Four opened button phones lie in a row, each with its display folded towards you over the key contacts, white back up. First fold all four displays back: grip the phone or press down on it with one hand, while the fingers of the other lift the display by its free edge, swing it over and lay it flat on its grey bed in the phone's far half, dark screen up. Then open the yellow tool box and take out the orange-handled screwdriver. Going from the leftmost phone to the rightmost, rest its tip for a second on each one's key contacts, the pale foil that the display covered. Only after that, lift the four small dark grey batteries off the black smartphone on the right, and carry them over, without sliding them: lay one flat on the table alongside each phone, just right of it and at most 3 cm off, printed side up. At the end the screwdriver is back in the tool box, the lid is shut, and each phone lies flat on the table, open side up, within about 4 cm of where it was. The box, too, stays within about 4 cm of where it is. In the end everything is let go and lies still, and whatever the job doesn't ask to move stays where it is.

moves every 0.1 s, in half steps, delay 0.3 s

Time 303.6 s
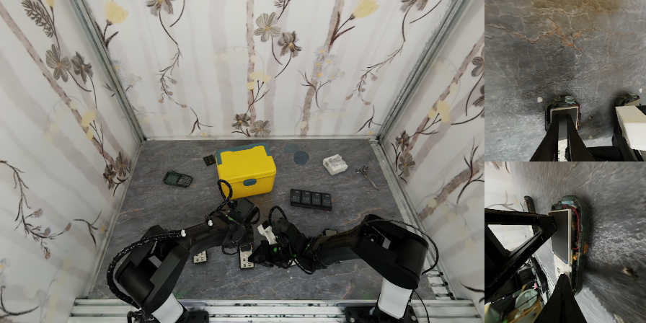C551 R502722323420560500560580502000 L499721342520595524597477510011

R501478503499504495500 L493474489495504504500
R495478504 L493470489495504504500
R491478507 L497454489496504502500
R491478507 L504444493
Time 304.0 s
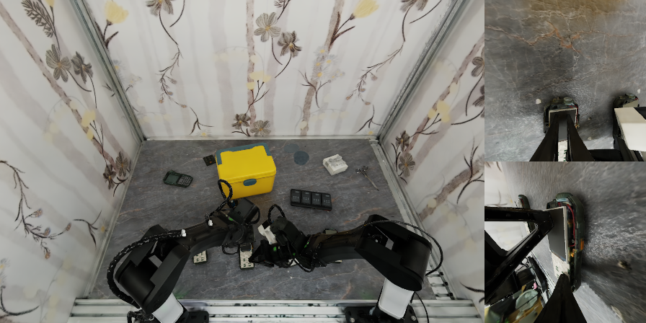C551 R503722323423564498564577499000 L499721342521595524597476509011

R491476507 L507440497
R490478508 L507448497
R489478507504502505500 L508458491
R486478508503502507500 L510466487
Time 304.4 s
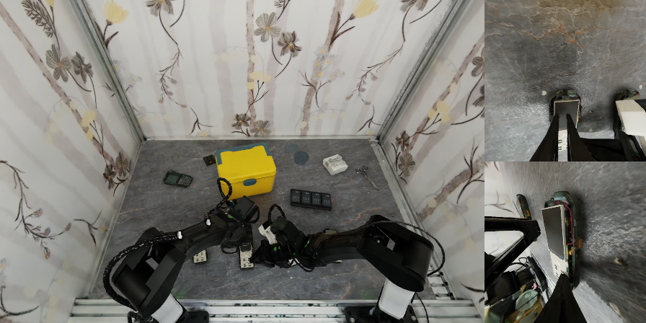C551 R504722322424565498565576498000 L498717340518596521597479510011

R486478508502500508500 L511466486
R486480508504500509500 L515464486
R486480508504500509500 L517462487
R487482506505498508500 L516464489
